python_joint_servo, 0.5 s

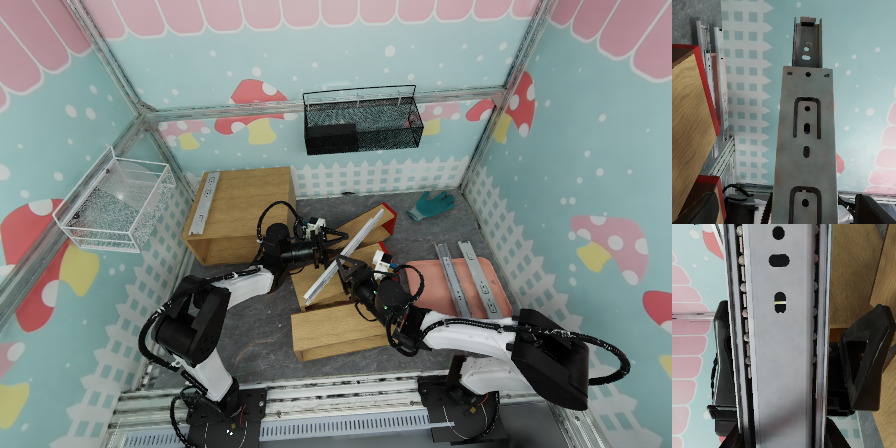R joints 56 74 29 45 19 91, 275 -14 235, 82 58 0, -1 1 -100, 41. L joints -28 101 54 45 57 -90, 336 -27 224, 10 -99 -2, 4 -2 100, 78. Camera -104 2 863, 63 -2 -77, -6 -100 -3
right.servo_j([0.969, 1.290, 0.499, 0.794, 0.331, 1.586])
right.gripper.move(0.041)
left.servo_j([-0.480, 1.769, 0.943, 0.793, 0.999, -1.569])
left.gripper.move(0.078)

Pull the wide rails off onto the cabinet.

right.gripper.move(0.000)
left.servo_j([-0.519, 1.738, 0.929, 0.807, 0.970, -1.565])
left.gripper.move(0.077)
